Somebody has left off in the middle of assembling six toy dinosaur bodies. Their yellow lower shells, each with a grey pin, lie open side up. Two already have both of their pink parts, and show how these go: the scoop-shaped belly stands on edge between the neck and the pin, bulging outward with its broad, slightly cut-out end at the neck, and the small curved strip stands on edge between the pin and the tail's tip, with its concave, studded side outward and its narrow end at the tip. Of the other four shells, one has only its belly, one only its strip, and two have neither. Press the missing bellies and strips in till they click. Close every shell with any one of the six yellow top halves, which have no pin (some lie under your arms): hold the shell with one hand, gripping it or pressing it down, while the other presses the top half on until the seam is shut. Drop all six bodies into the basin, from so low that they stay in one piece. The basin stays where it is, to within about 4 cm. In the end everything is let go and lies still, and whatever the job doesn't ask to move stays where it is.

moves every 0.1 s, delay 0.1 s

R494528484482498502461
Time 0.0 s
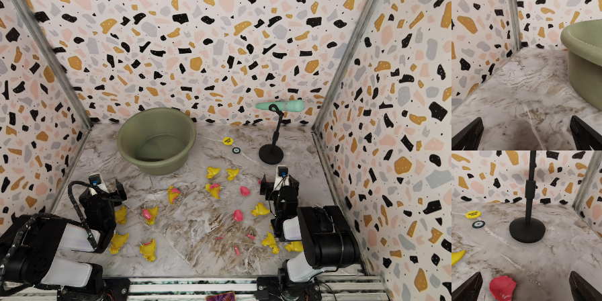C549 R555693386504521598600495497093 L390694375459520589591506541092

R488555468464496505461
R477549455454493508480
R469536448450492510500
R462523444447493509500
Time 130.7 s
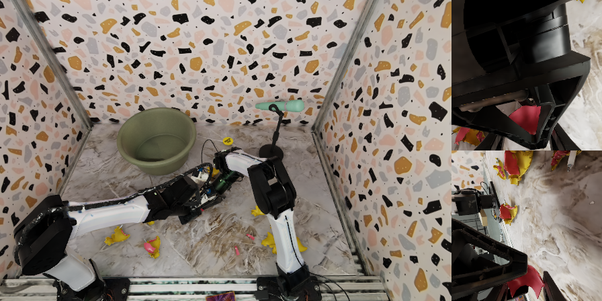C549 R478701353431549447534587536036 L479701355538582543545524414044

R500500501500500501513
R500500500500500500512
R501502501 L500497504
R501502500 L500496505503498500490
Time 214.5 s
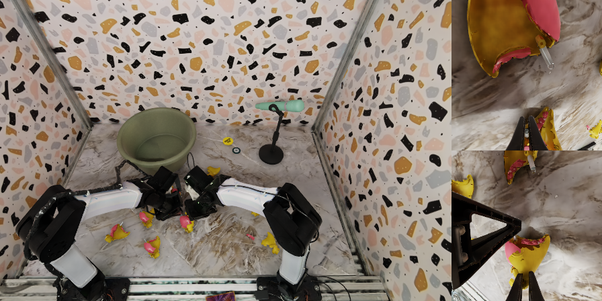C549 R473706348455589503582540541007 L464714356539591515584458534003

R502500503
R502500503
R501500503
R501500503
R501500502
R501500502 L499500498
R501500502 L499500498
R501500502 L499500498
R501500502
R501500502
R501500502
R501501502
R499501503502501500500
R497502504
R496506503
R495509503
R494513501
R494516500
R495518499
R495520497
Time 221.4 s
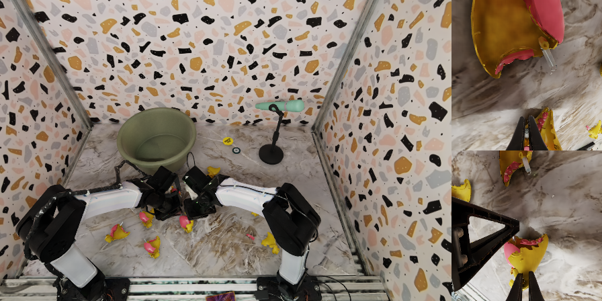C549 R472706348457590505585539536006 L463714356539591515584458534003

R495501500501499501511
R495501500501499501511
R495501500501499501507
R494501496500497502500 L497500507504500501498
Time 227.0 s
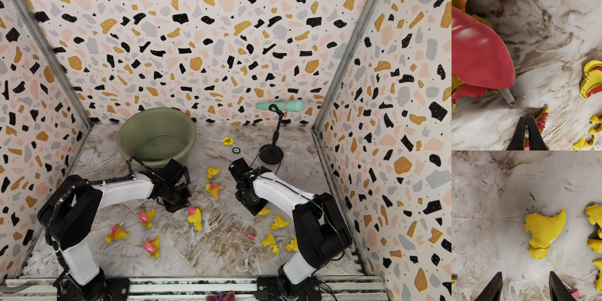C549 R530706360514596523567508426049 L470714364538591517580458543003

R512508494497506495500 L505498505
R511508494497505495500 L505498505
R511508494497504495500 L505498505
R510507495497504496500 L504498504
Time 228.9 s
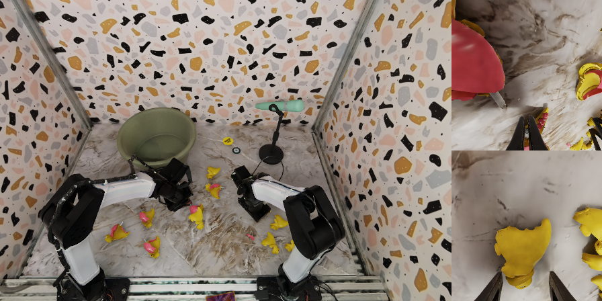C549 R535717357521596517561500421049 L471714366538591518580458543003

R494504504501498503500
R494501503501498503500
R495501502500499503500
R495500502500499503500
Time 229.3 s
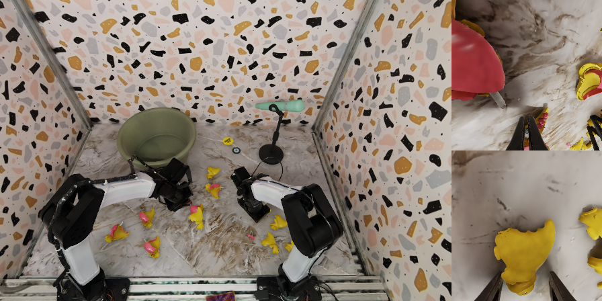C549 R535718358521596517561500421049 L471714366538591518580458543003

R495500502500499503500
R495500502500498503500
R496500502
R497500501
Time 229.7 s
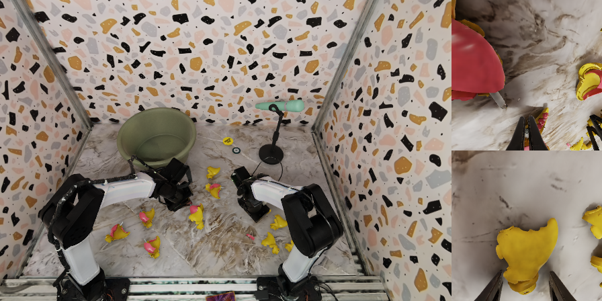C549 R534718358519597517562501421049 L471714366538591518580458543003

hold
hold
hold
hold
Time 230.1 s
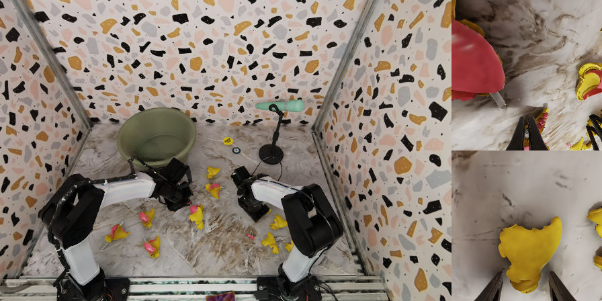C549 R534718358518597517562502422049 L471714366538591518580458543003

R502496497499500499500
R503493494498500498500
R501484499500498499500
R497476505503496500500
R486470507508486501500
R477469505512478502500
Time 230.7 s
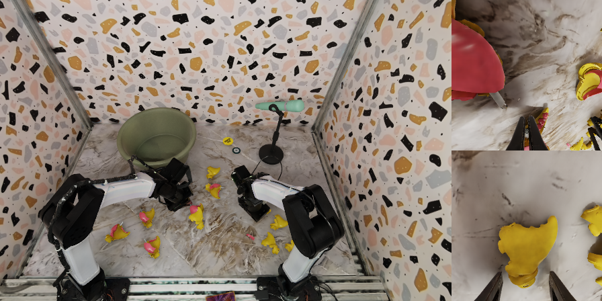C549 R534716358518597517564502423049 L471714366538591518580458543003

R465475494514465501500
R457483485516456500500
R453489480519451499500
R450489482522449500500
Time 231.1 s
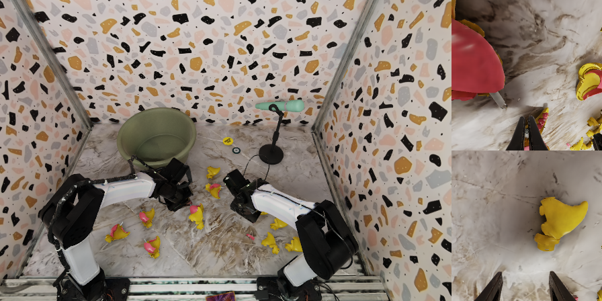C549 R523710354506595532586511451049 L471714366538591518580458543003

R446486486525448502500
R442483488528448503500
R439482487529449504500
R437481485530450506500
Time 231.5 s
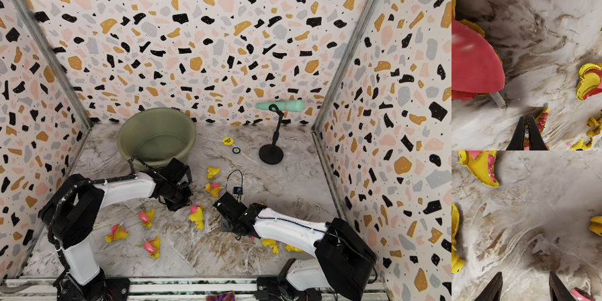C549 R507709345483587545598516506049 L471714366538591518580458543003

R442483486528456507500
R446484487526461507500
R457487494521472507500
R465491500516481507500
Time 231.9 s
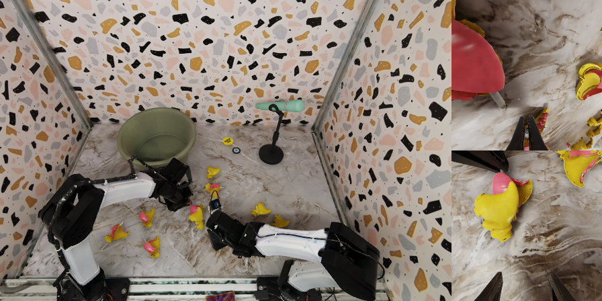C549 R493710337460578548584511553049 L471714366538591518580458543003

R476494505510490506500
R483495505506495505500
R486492504505497506500
R488491503504498506500
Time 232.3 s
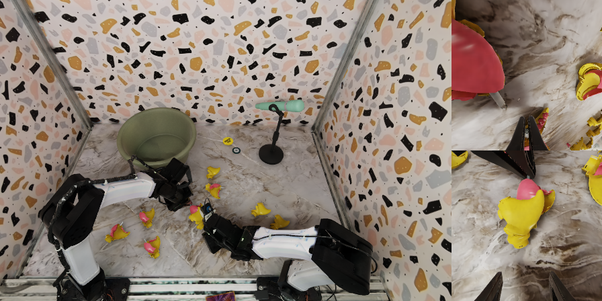C549 R489711337454574549578507562049 L471714366538591518580458543003

R489491502503498506500
R490492501503499505500
R491493501502499505500
R491493501502499505500
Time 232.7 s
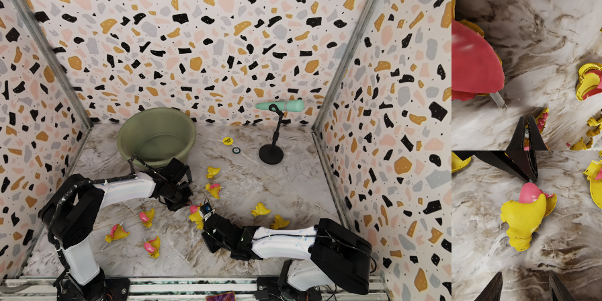C549 R488710338453573549577507563049 L471714366538591518580458543003

R492493501502499504500
R494495500502499503500
R497497499
hold
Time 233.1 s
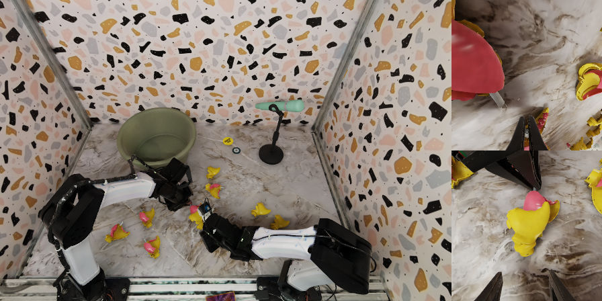C549 R486709338450571550577508564049 L471714366538591518580458543003

hold
hold
hold
R496497504502501502500
R492496508504501503500
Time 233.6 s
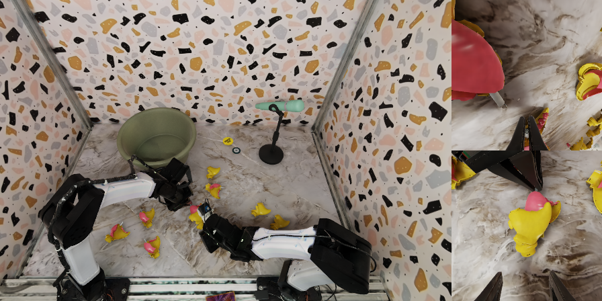C549 R486709338450570550576509564049 L471714366538591518580458543003

R490501510505501503500
R489508510504501501500
R490510510503501500500
R491508510
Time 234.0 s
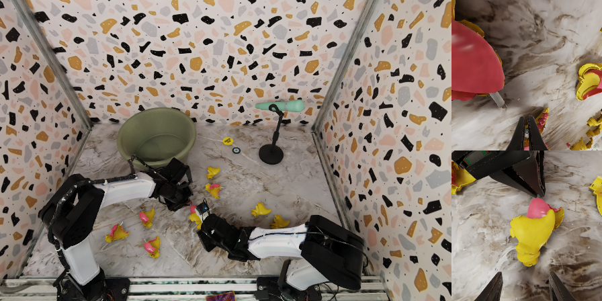C549 R483711340449568552576508564049 L471714366538591518580458543003

R491505511
R491503512502501502500
R491504512
R491503512501502501500
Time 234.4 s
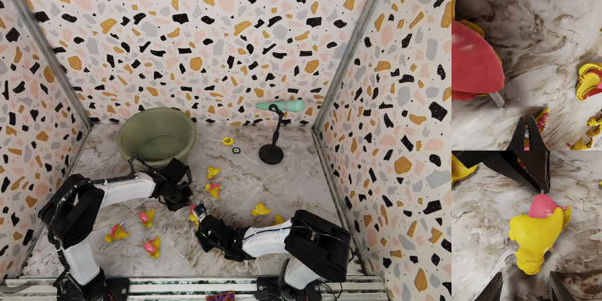C549 R482715340449569552576507565049 L471714366538591518580458543003

R493501512
R494499512
R494496511501502502500
R495495509
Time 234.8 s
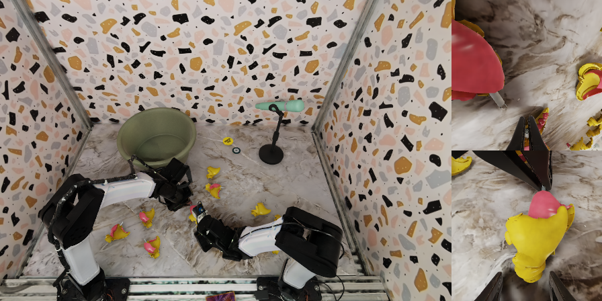C549 R481717342450569552576506565049 L471714366538591518580458543003

R495495508
R495495507
R495495507
R496495507
R497496506
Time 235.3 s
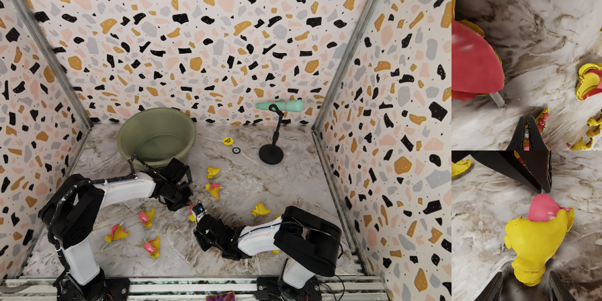C549 R480717342450569553576506565049 L471714366538591518580458543003

R499498504
hold
hold
hold
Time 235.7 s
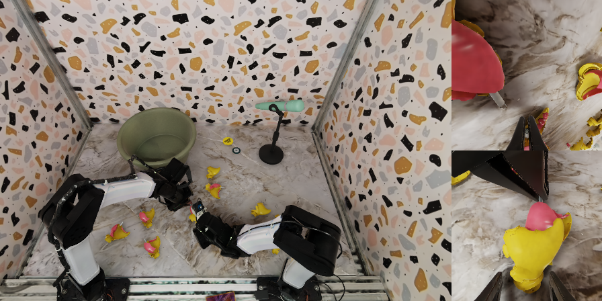C549 R480716344450568553577507564049 L471714366538591518580458543003

hold
R500501501
R500501502
R500501501500500500460
R499500500500499501460
R499500500500499501470
R499500500500499501470
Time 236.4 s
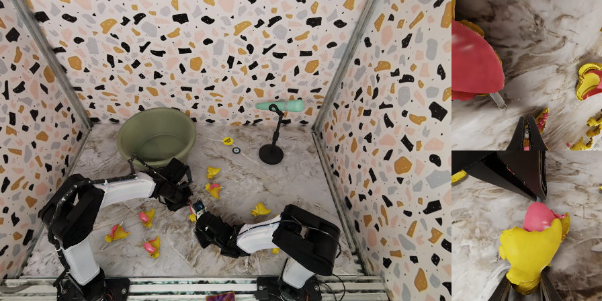C549 R480716344450568553577507563031 L471714366538591518580458543003

R499500499500499500470
R503501496499500498490
R507502494498500496490
R512501486494497493490
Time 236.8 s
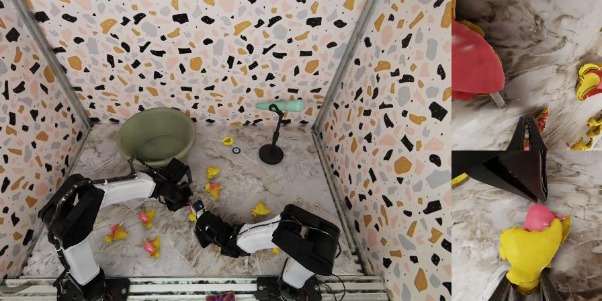C549 R480716345450568553577507564031 L471714366538591518580458543003

R517500479491495491490
R519494477481493489490
R521492479473493486490
R520483497464496488490 L497501501
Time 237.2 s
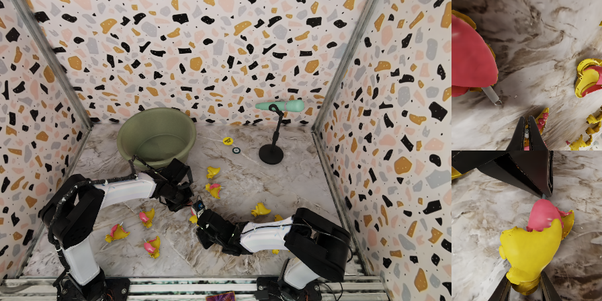C549 R482713342451574546575509566031 L472713365539591517580458542003

R520479506457499489490 L498501501
R517484514457501493490 L498501500
R514493511458502495490
R508503501468501497490 L500501497
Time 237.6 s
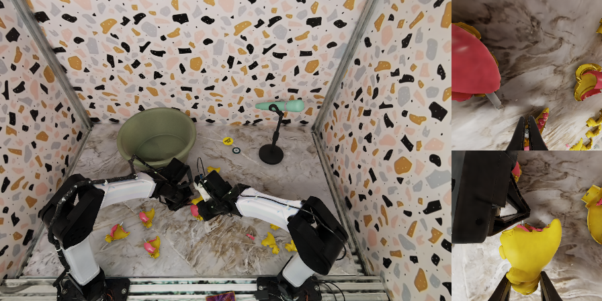C549 R483702354454586523578527556031 L472713366538591519580458543003

R504506494476499498490 L500501497
R503509483483497497490 L500501497
R502508482488497497490 L500501497
R503506484491498497490 L500501497
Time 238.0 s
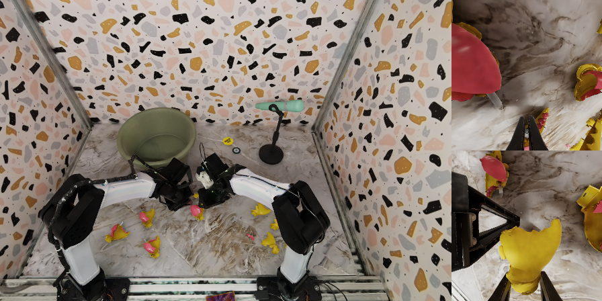C549 R483703359455589507579536549031 L472713366537591519580458543003

R503503486493498498490 L500501497
R503503487494498498490 L500501498
R503502488495498498490 L500501498
R503502488495498498490
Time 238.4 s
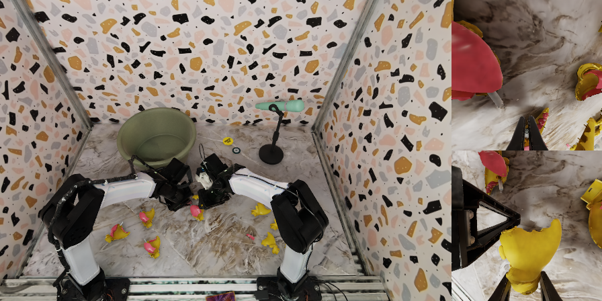C549 R483704358455589505579537548031 L472713366538591519580458543003

R503503488495499498490
R503502490495499498490
R502501493497499499490
R502501496
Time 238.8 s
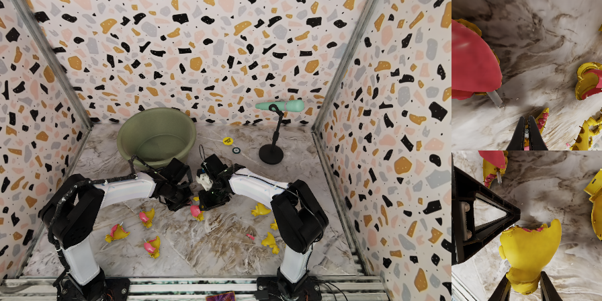C549 R484704356456590502579538548031 L472713366538591518580458543003

R500501498
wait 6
R497501500499506502490
R493502500498511505490
R493507495496513505490
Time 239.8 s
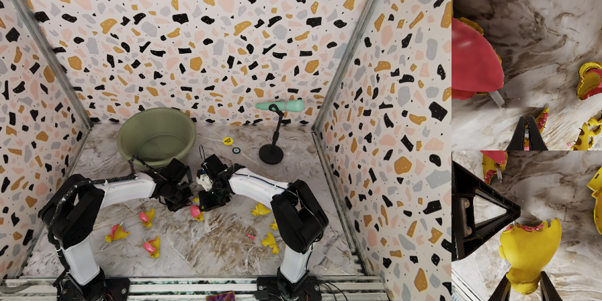C549 R484704355456590501580539546031 L471714365538591518580458543003

R494511490495512505490
R494508491497508503490
R494504496498506503490
R494498500500504503490
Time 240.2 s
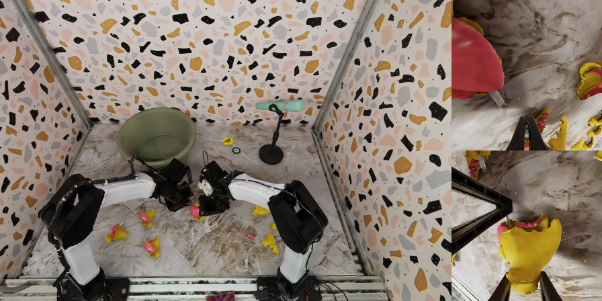C549 R483709352455589500583542537031 L471714365538591518580458543003

R496498501501503502490
R497498500
R498499499
R499499499
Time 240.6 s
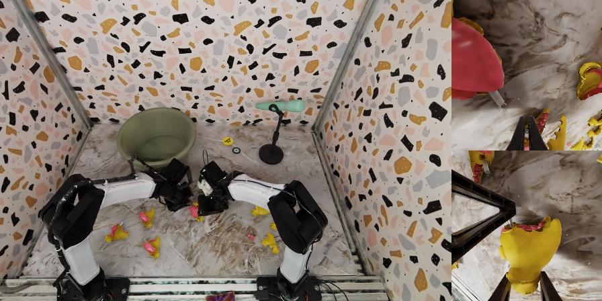C549 R482709353454589501583543536031 L471714365538591518580458543003

hold
hold
R499497501
R499497501
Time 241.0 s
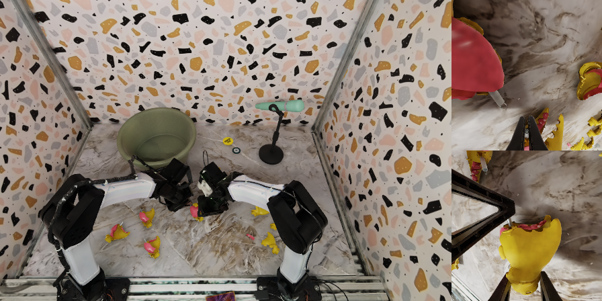C549 R482709352454589501583543535031 L471714365538591518580458543003

R500496502
R500497501
hold
hold
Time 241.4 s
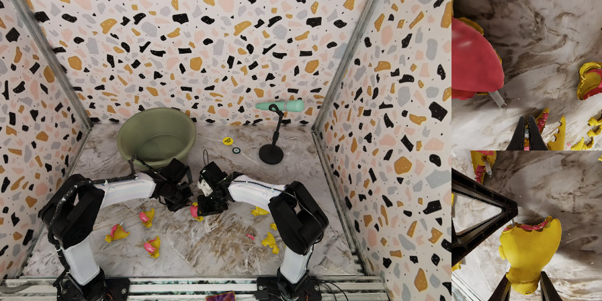C549 R482709352453588502583544535031 L471714365538591518580458543003

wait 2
R500501501
R500502501500499501490
R501505500
R501508500499499501490
R500510499498498500490
R496510500498498500490
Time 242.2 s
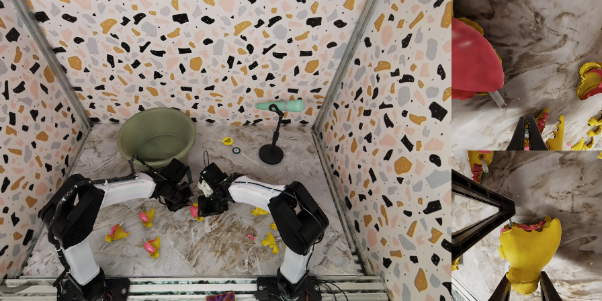C549 R482709352453588502583543535031 L471714365538591518580458543003

R494514498497497500490
R494518498496497499490
R495519497496497498490
R498519497496497497490
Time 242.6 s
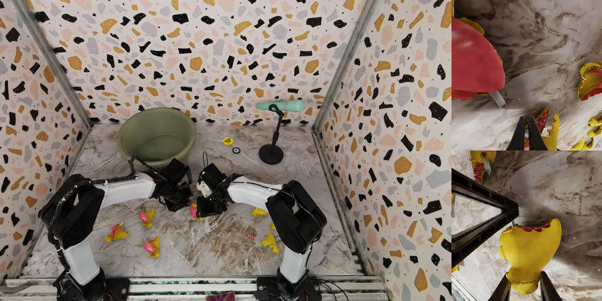C549 R481711352452588501582545535031 L471714365537591518580458543003

R500514498497498497490
R500514499497498497490
R500514499497498497490
R500514499498498497490
R500513498498498497490
R500513498497498497490
R501513498498498497490
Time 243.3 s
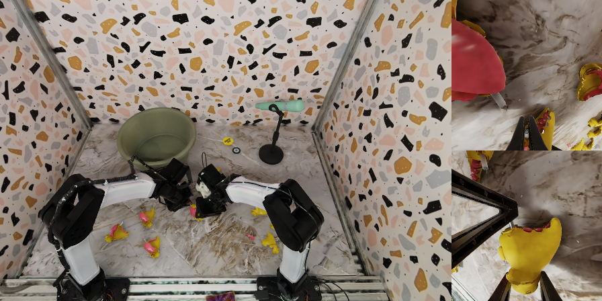C549 R480712352452588500582545535031 L471714366537591518580458543003

R502511497498499497490
R503510496498499497490 L502499499
R503510496498499497490 L502499499
R503510496498499497490 L502499499
R504510496498499497490 L502499499
R504510496498499497490 L502499499
R504510496498499497490 L502499499
R504510496498499497490 L502499499
R504510496498499497490 L502499499
R504510496498499497490 L502499499
R504510497498499497490 L502499499
R502505498499500499490 L502499499
R500500500500500500490 L502499499
R500501500500500500514 L502499499
R500501500500500500514 L502499499
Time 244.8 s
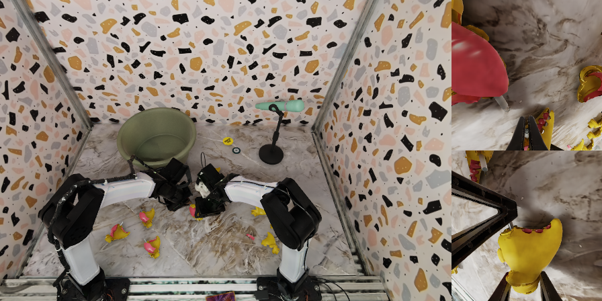C549 R479713352452588499582545535031 L471714366537591519580459543003

R500501500500500500513 L502499499
R499498501 L497499504
R499495502 L495499507502498501498
R499495502 L496499507
